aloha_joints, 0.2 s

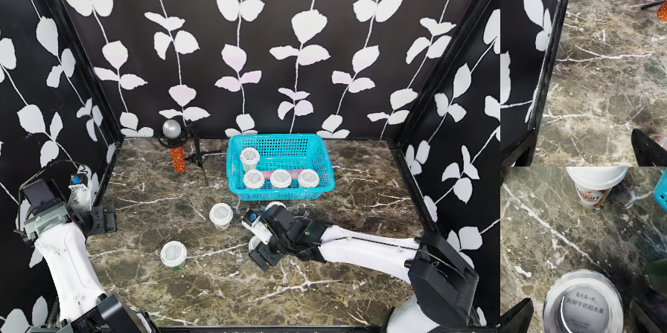R joints 54 94 57 -20 0 -1, 242 17 76, 33 44 -84, 80 -60 0, 93. L joints 39 69 62 -52 16 24, 258 455 190, 56 10 -82, 18 -98 0, 93. Camera -124 67 879, 64 -2 -77, 0 -100 2
[0.675, 1.199, 1.091, -0.914, 0.279, 0.423, 0.99, 0.941, 1.634, 0.997, -0.356, -0.003, -0.022, 0.99]

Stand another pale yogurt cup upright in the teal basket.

[0.675, 1.199, 1.091, -0.914, 0.279, 0.423, 1.00, 0.932, 1.668, 0.954, -0.289, -0.004, -0.023, 0.99]
